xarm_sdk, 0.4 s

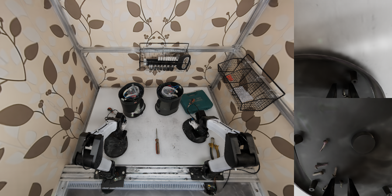R 234 -292 18, -1 -1 -100, 30 -95 0, 16. L 220 267 16, -3 1 -100, -23 -97 0, 16. Camera -97 55 909, 61 2 -79, 1 -100 -2
right.set_servo_cartesian([234.1, -291.9, 18.2, 179.8, 0.5, 17.6])
right.set_gripper_position(148)
left.set_servo_cartesian([220.0, 267.2, 16.4, -179.7, 1.6, -13.2])
left.set_gripper_position(146)

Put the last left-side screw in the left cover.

right.set_servo_cartesian([211.2, -240.1, 58.2, 179.6, -0.3, 5.4])
right.set_gripper_position(149)
left.set_servo_cartesian([219.3, 228.4, 56.9, -179.7, 0.3, -3.0])
left.set_gripper_position(143)
